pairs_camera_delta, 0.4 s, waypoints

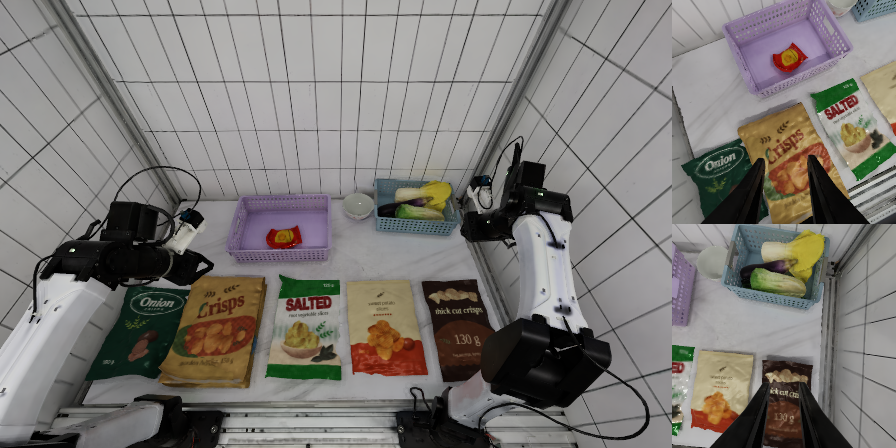R 337 17 697, -4 17 98, 100 -6 5, 32. L -317 92 647, 23 16 96, 91 31 -27, 39. Camera 801, 0 -65 -76

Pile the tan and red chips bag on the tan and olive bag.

done
